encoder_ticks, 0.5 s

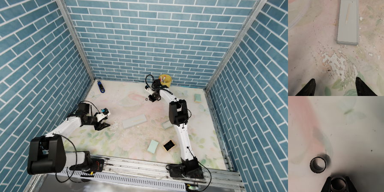R joints 18 146 125 -44 -13 -26, 546 -82 14, 32 34 -89, 73 -68 0, 21. L joints 7 73 38 -33 41 58, 260 227 89, 34 -61 -71, -86 -51 2, 60. Camera -122 -42 861, 64 2 -77, 5 -100 2
2254,3714,3474,1546,1906,1753,21,2132,2883,2476,1669,2510,2708,60

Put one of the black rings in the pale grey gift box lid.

2259,3654,3499,1442,1933,1787,0,2132,2883,2476,1669,2510,2708,60
